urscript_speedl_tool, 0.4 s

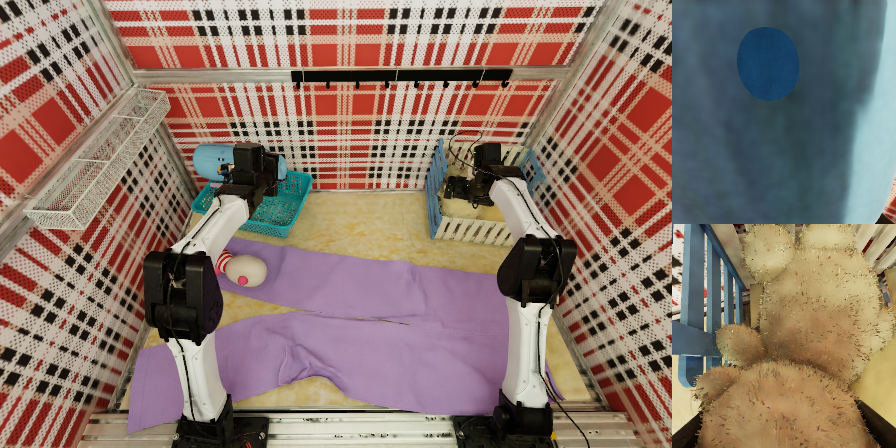R 402 658 664, 8 81 58, 97 5 -22, 89. L -186 545 660, 9 42 90, 12 -91 40, 67. Camera 797, 0 77 64, 100 0 0

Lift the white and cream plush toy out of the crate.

speedl(in_tool([0.001, 0.000, -0.001, 0.00, 0.00, 0.00]), a=5) # right
rq_move(12) # right
speedl(in_tool([-0.001, 0.000, -0.001, 0.00, 0.00, 0.00]), a=5) # left
rq_move(180) # left
